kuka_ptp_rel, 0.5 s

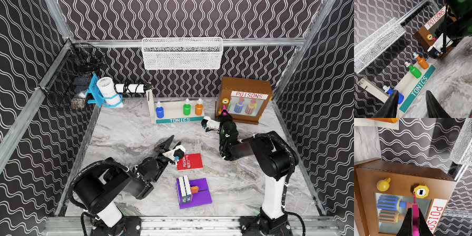R joints 22 116 49 65 30 -97, 501 -190 151, 99 -14 -2, 4 14 99, 7. L joints -43 94 17 81 -11 42, 311 64 179, 85 -52 6, -35 -66 -67, 41. Camera -122 51 888, 62 1 -78, 0 -100 -1

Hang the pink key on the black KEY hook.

R: PTP_REL {A1 0.10, A2 -0.08, A3 -0.08, A4 -0.24, A5 0.21, A6 0.07}
R: GRIP(0.0)
L: GRIP(40.3)
